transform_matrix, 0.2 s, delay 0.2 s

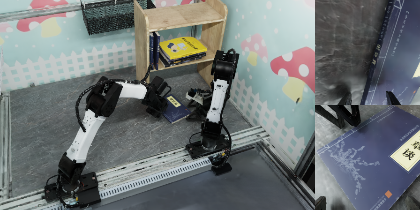R 229 -318 22, 38 72 -58, 87 -49 -2, 92. L 263 -184 28, 22 -45 -87, 38 -78 50, 38. Camera -726 236 1018, 70 -28 -66, -36 -93 1
right matrix: 0.300 0.874 0.383 0.229 0.498 -0.486 0.718 -0.318 0.813 -0.025 -0.581 0.022; gripper: 0.092
left matrix: 0.896 0.385 0.220 0.263 0.444 -0.777 -0.446 -0.184 0.000 0.497 -0.868 0.028; gripper: 0.038

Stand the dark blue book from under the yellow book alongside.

right matrix: 0.298 0.874 0.384 0.230 0.500 -0.486 0.717 -0.318 0.813 -0.022 -0.582 0.021
left matrix: 0.894 0.387 0.228 0.266 0.449 -0.774 -0.447 -0.184 0.003 0.502 -0.865 0.009; gripper: 0.039
